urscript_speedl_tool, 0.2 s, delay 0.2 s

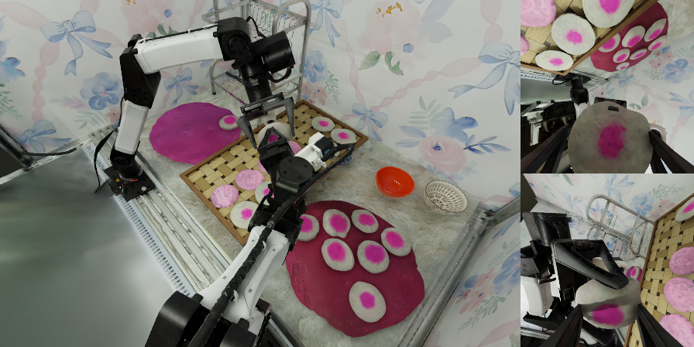R 36 409 420, -12 1 99, 42 91 4, 62. L 31 409 431, 30 64 -71, 94 -30 13, 92. Camera 672, 0 79 62, 100 0 0

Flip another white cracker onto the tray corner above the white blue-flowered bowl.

speedl(in_tool([0.000, 0.000, 0.000, 0.00, 0.00, 0.00]), a=5) # right
rq_move(113) # right
speedl(in_tool([0.000, 0.000, 0.000, -0.01, 0.00, -0.01]), a=5) # left
rq_move(0) # left
